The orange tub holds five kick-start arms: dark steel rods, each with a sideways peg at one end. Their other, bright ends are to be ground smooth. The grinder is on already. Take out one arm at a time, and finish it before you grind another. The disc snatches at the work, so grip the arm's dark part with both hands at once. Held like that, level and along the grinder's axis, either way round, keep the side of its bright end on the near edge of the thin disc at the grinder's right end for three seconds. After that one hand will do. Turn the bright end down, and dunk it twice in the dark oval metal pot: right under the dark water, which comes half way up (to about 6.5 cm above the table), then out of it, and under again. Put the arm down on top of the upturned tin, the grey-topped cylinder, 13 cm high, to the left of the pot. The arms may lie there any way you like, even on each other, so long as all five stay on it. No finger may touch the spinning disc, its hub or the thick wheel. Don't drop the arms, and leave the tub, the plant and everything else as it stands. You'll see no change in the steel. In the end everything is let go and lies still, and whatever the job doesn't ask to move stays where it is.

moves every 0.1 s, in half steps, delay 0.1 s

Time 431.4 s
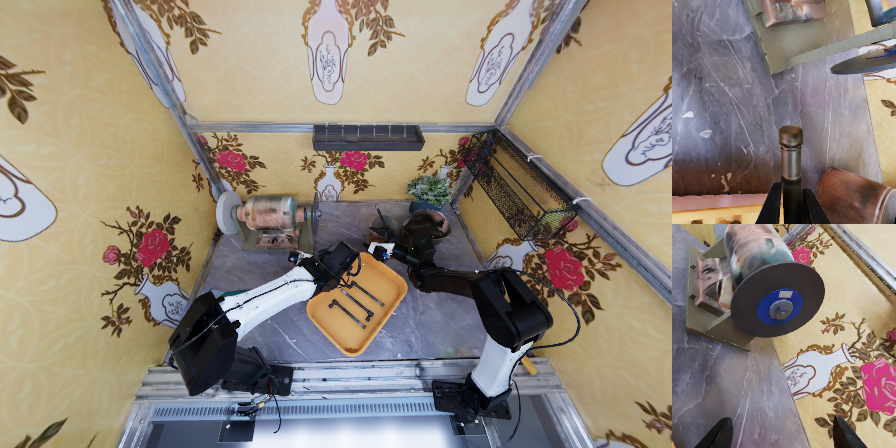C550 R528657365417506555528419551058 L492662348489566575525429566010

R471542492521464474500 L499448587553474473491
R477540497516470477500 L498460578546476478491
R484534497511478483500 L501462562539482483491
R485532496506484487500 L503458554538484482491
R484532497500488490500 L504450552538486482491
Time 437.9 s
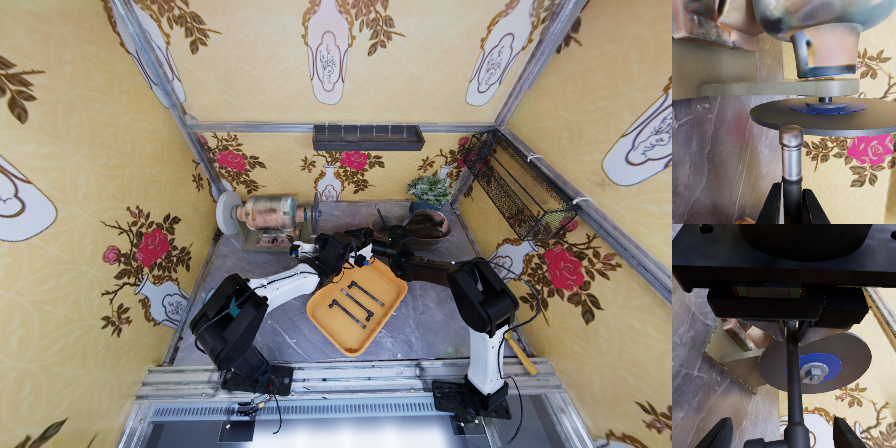C550 R509661365408511536504408538058 L490658367481539590502408540010

R495508506
R496508505496502499460
R496510505496502499460
R497510503496504499462
R497508503497504500465 L500504500
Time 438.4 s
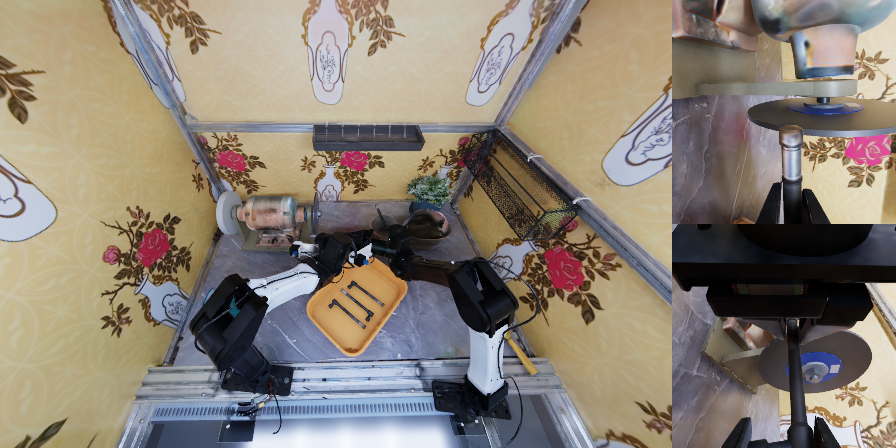C550 R509661365408511536504408539036 L490658367481539590501408540010

R497508503497504500465 L500504500
R497508503497504500465
R500508513 L500502510
R501508521497502497490 L502502520
R502506520 L505500519
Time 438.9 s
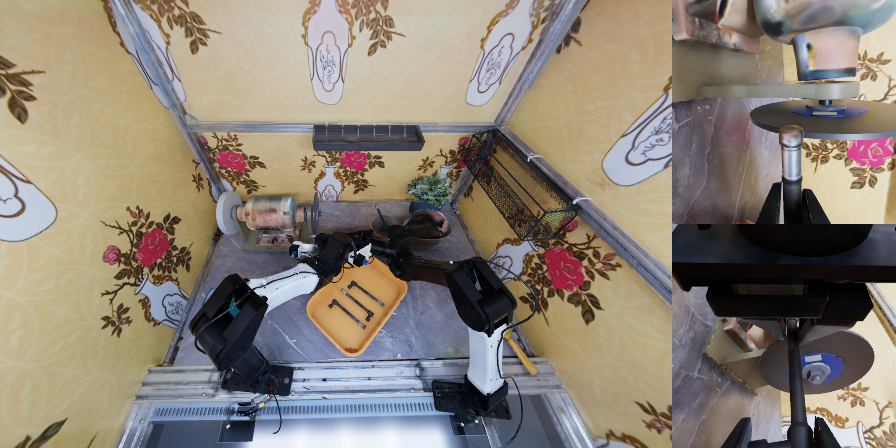C550 R508662365407511536504408540036 L489658367480539590501409540010

R508506525 L511500522
R512508523 L511504524
R513510526 L511506527
R511510524 L513506529
R512508520 L514504524
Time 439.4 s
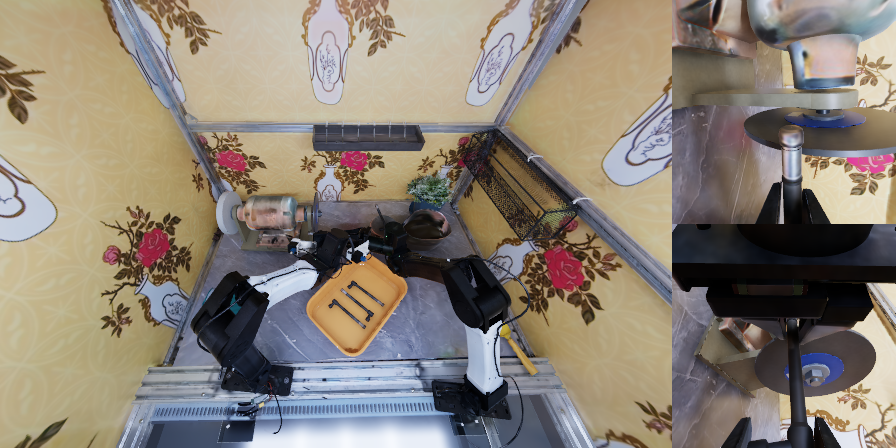C550 R507661368407511535504408540036 L488658370479540589501409541010

R513506519 L514502521
R512506517500504497490 L514502521
R513506516 L513502519
R513506513 L513504516
R512506510 L513504513
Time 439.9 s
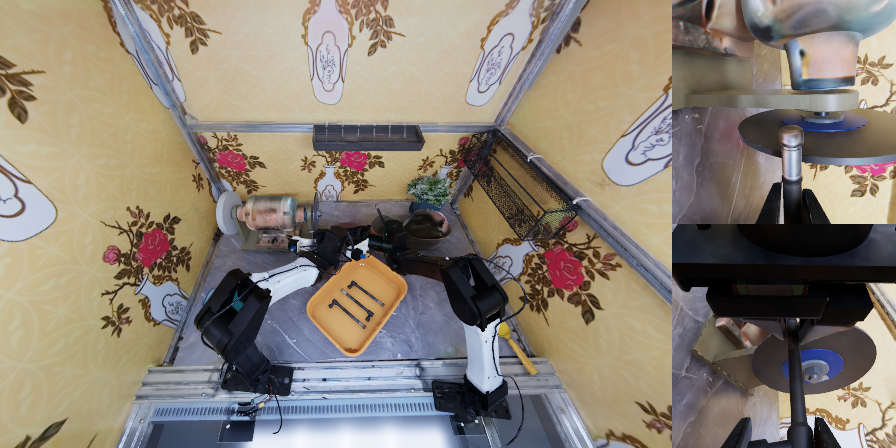C550 R507661370407511536504409540036 L488658372480540589501409541010

R512506510 L513502513
R512506510 L513502513
R512506510 L513502513
R509506508 L510502510
R505504504 L505502507
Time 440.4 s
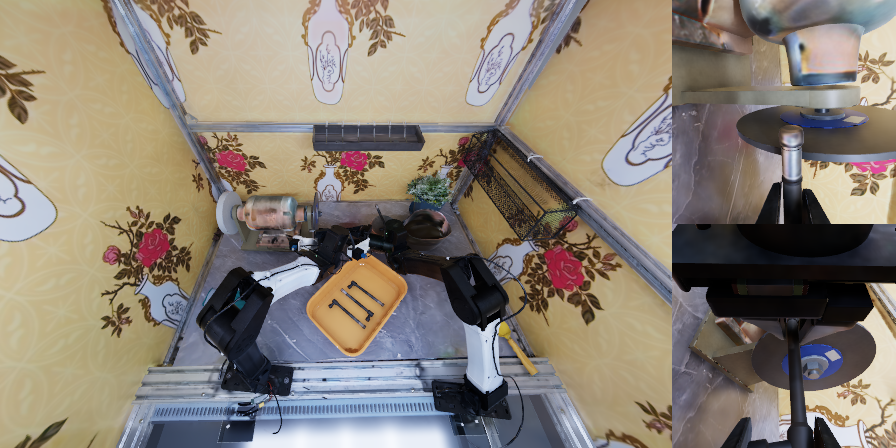C550 R508662371408512536504408540036 L489658373480540590501409541010

R503504503 L505500504
R503504503 L503500503
hold
hold
hold
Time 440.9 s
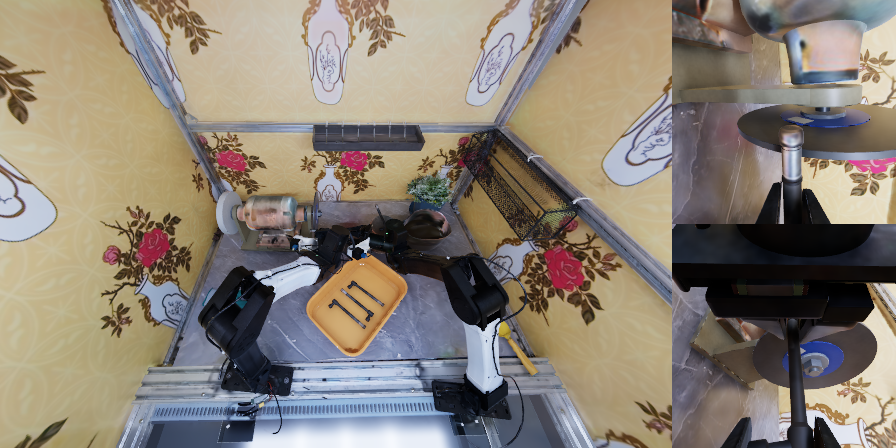C550 R508662371408512537504408540036 L489659373480540590501409541010

hold
hold
hold
hold
hold
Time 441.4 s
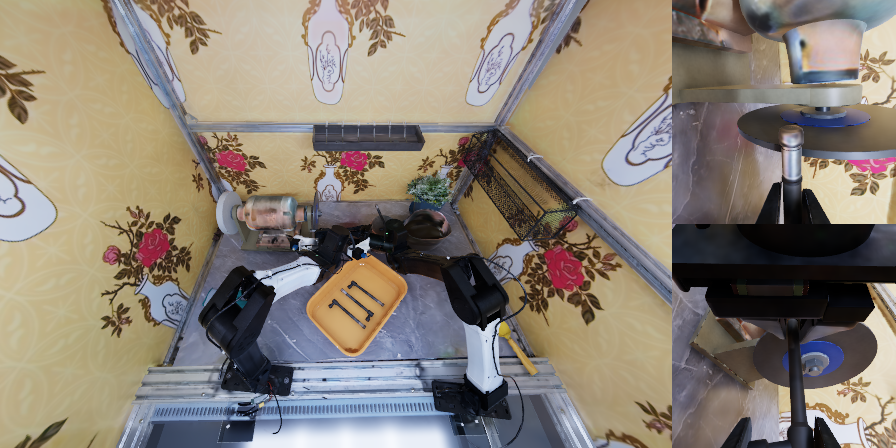C550 R508662371408512537504408540036 L489659374480540590501409540010

hold
hold
hold
hold
hold
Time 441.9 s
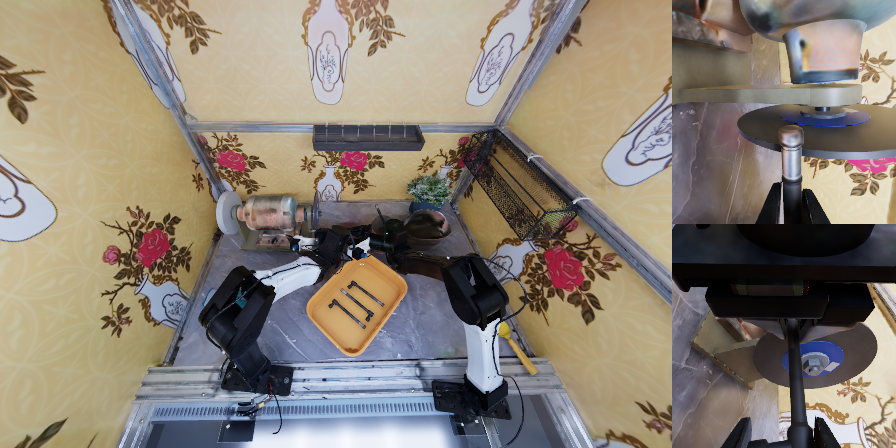C550 R508662371408512537504408540036 L489659374480539590501409540010

hold
hold
hold
hold
hold
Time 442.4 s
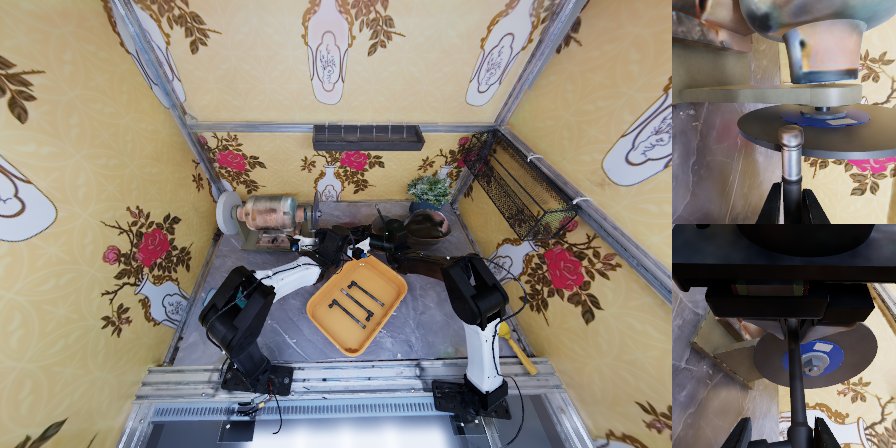C550 R508662371408512537504408540036 L489659374480539590501409540010

hold
hold
hold
hold
hold
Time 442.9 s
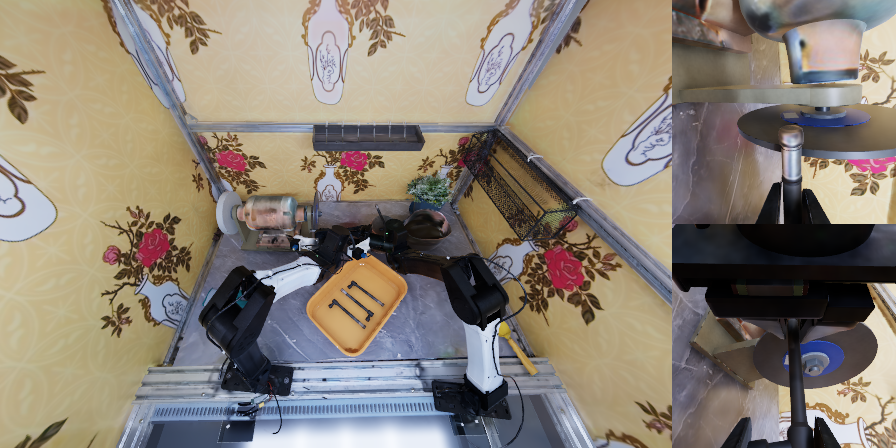C550 R508662371408512537504408540036 L489659374480539590501409540010

hold
hold
hold
hold
hold
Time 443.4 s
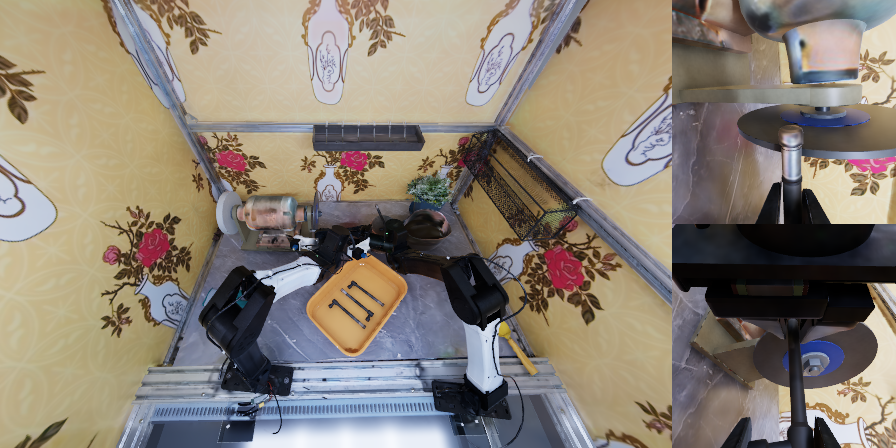C550 R508662371408512537504408540036 L489659374480539590501409540010

hold
hold
hold
hold
hold
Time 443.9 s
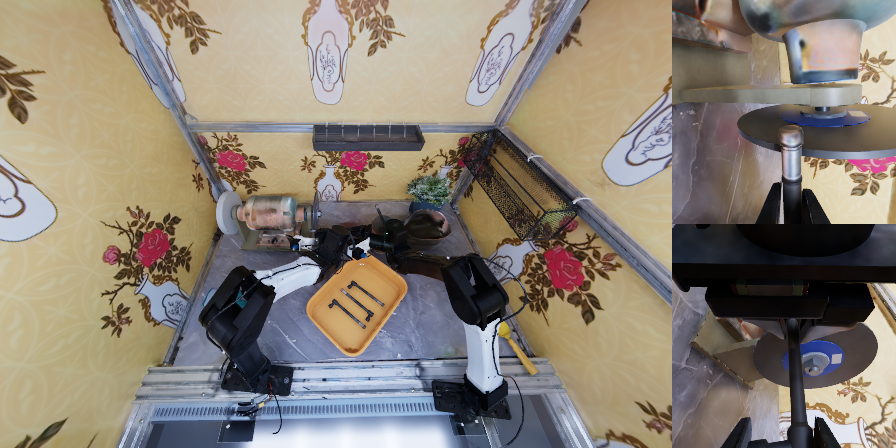C550 R509662371408512537504408540036 L489659373480539590502409541010

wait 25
R500500482 L500498482
R499500463 L499498466
R499500463 L499500466501498498523
R496496471 L494496472501498498523
R492488481 L486492479503496497518
R488476483507496503490 L475500483500492500500
R488472483507494503490 L474506484497492500500
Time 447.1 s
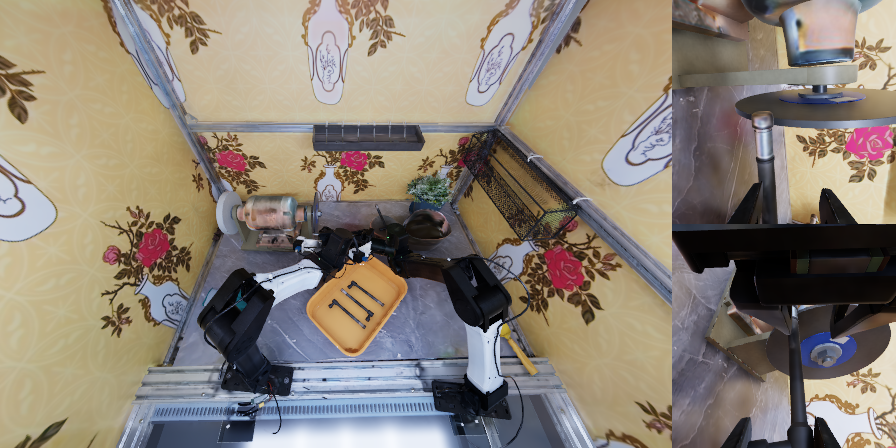C550 R511668369410517540503411545036 L493656372484536592501407537032

R486460486513494506490 L471524482493492505500
R491452485518492507490 L467534465487492510500
R500454482516492505490 L465532448486490511500
R521476481510494498490 L482496439492500509500
R538492482502498491490 L503466436501510508500
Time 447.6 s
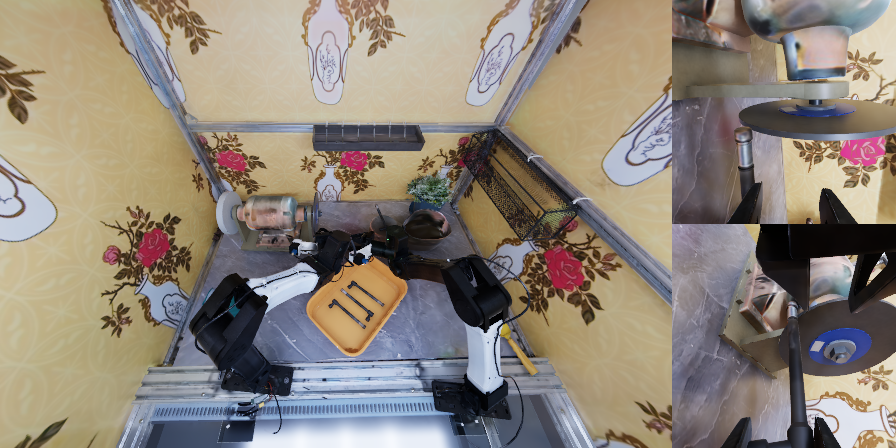C550 R511670367410519538502412547036 L489655366481537591501407538032

R531488487502500491490 L508472452502512507500
R551474488500506482490 L511492465502520517500
R564456482497510472490 L514514473501528527500
R574438478498514465490 L521524474504536534500
R579428479499516460490 L532516477506542531500
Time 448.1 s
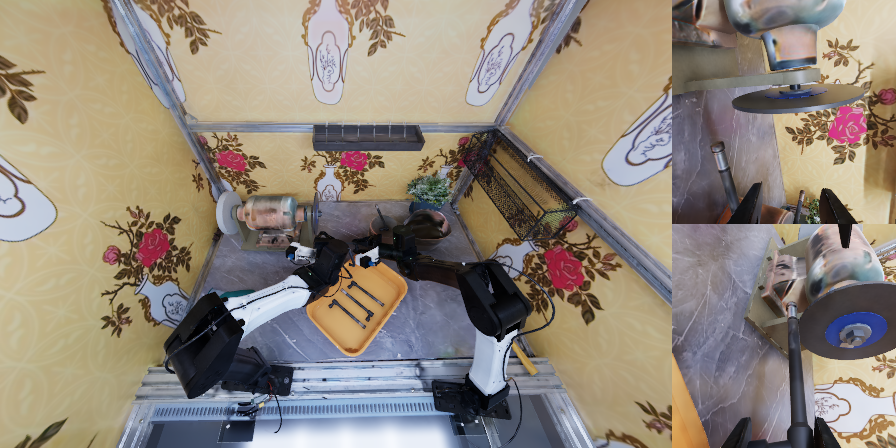C550 R521667364415532542492414551036 L491651358489531594513406533032

R565452480498514465490 L534504487507538523500
R564462482493514464490 L536502488507540523500
R567460485493516461490 L540504486508542525500
R560454487496514466490 L535508485507538523500
R564434488501514467490 L537510483505540525500
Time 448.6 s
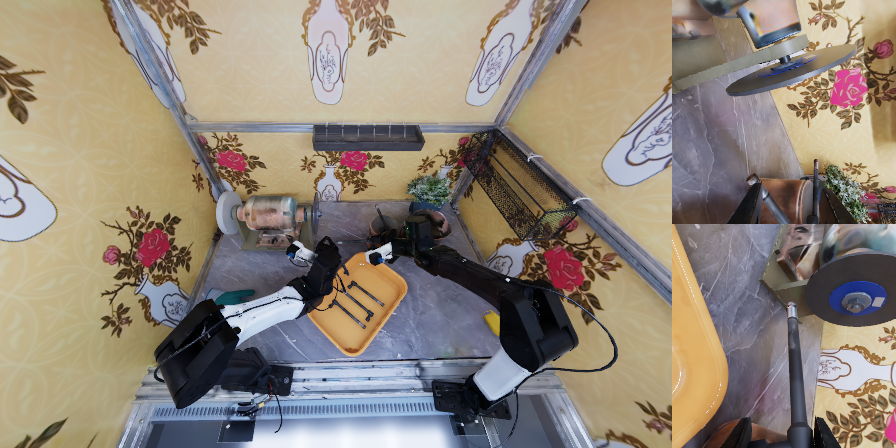C550 R534660360430553548478420556036 L494652355504526596532408523032

R568428486501514464490 L539508483507542526500
R560438487500512469490 L534510484507538523500
R564434485498514468490 L534512484507540523500
R569434481498514465490 L536512481508542525500
R561440482500512469490 L532510482508538522500
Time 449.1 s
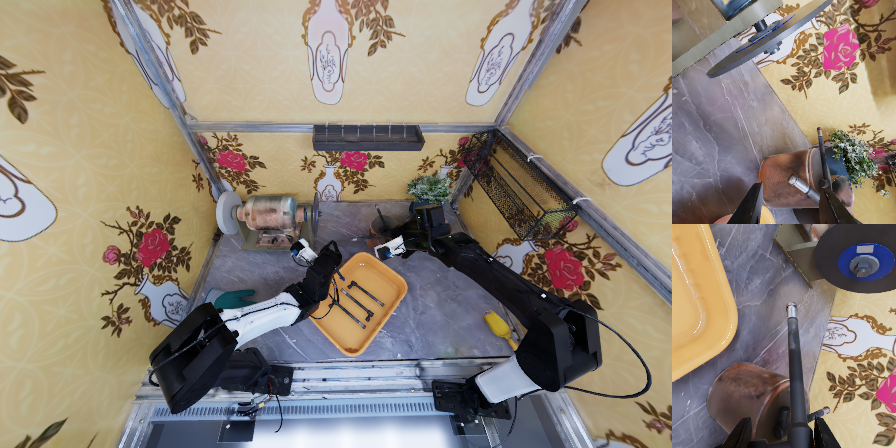C550 R545651358447567552468427561036 L499653352521524595548413511032

R567434487501512467490 L529510483507540523500
R573430490502514466490 L529510483508542525500
R561440495503512471490 L525510485506538521500
R570454506501514467490 L529514480507540523500
R581470512497516462490 L533516478508544525500
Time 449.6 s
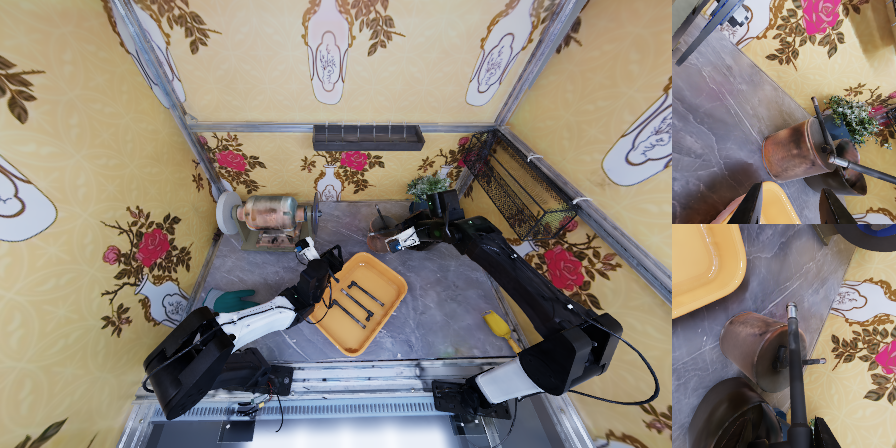C550 R556640358465575556460434563036 L503654350536523590560420497032

R568478514495514468490 L528514481508538522500
R574490524495516465490 L526514480508540522500
R579498523490516461490 L529512477508542525500
R566500520491514467490 L525512479506536521500
R576494523492516465490 L527516476507540523500
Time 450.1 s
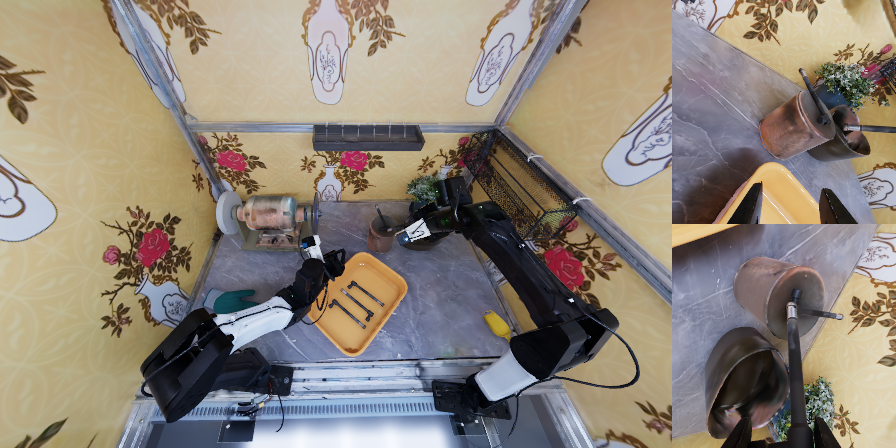C550 R569637363487581557455444570036 L507654347550524583567429479032

R583490521490516461490 L527524473507544526500
R569490520494514467490 L520524478504536524500
R576490523493516464490 L523526475504540524500
R582494523490518461490 L526526472504544527500
R568492521492514468490 L522522476504538521500
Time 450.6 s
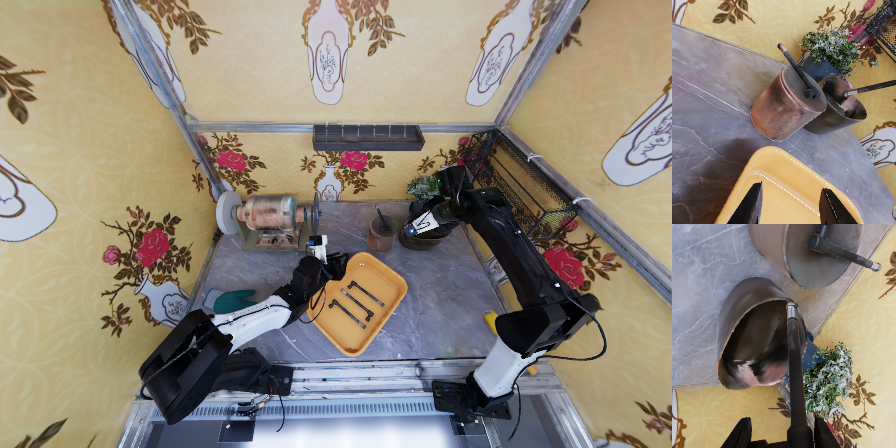C550 R581634368508584554452455576036 L510657344562527573570440463032

R565490535500514472490 L525518476505538522500
R557488547503512474490 L527514476505542522500
R546484551508510478490 L525510482505538519500
R541516548504506483490 L524508483505538519500
R535550536496504486490 L526512480505540522500
